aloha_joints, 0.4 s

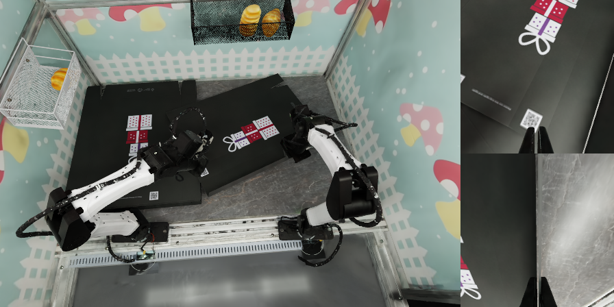R joints 8 84 62 -62 -5 72, 263 -252 106, 8 10 -99, -89 -44 -12, 2. L joints -49 70 54 -39 -5 -8, 223 74 162, 45 -37 -81, -62 -79 2, 0. Camera -166 -7 965, 46 -2 -89, -2 -100 1
[-0.861, 1.215, 0.947, -0.678, -0.085, -0.141, 0.00, 0.136, 1.467, 1.090, -1.086, -0.093, 1.249, 0.02]

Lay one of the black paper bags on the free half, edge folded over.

[-1.006, 1.399, 1.036, -0.482, -0.155, -0.183, 0.00, 0.088, 1.603, 1.182, -1.194, -0.022, 1.432, 0.00]
